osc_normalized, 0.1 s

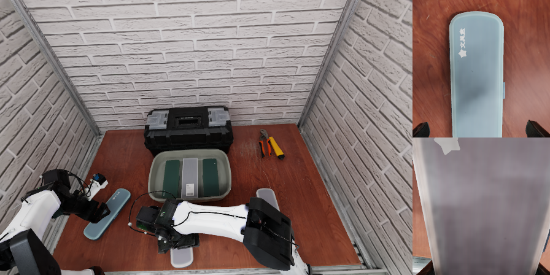R 133 62 72, 4 0 -100, 12 -99 0, 74. L 262 382 92, 30 -16 -94, -46 -89 0, 87. Camera -75 -41 822, 68 0 -73, -3 -100 -3

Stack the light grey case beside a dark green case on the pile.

[-0.001, -0.003, -0.007, -0.005, 0.002, 0.000, -0.19, 0.000, 0.000, 0.000, 0.000, 0.000, 0.000, -1.00]
